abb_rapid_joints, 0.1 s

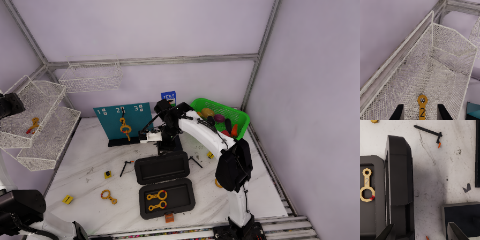R joints 35 111 110 -72 -19 -58, 315 -4 200, 3 43 -90, 99 9 8, 55. L joints 29 92 120 -55 4 2, 391 508 430, 80 38 -47, 43 -91 -1, 32. Camera -126 -65 822, 69 -5 -72, -8 -100 -1
T_ROB_R: MoveAbsJ [34.9,110.6,110.4,-71.7,-19.1,-57.6], vmax, fine, tool0;
T_ROB_R: g_MoveTo 55.4;
T_ROB_L: MoveAbsJ [29.3,92.4,119.6,-54.7,3.6,1.5], vmax, fine, tool0;
T_ROB_L: g_MoveTo 31.8;

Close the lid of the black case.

T_ROB_R: MoveAbsJ [35.2,110.9,110.6,-73.7,-20.1,-58.0], vmax, fine, tool0;
T_ROB_R: g_MoveTo 54.2;
T_ROB_L: MoveAbsJ [29.2,92.3,119.6,-54.9,3.5,1.6], vmax, fine, tool0;
T_ROB_L: g_MoveTo 32.7;
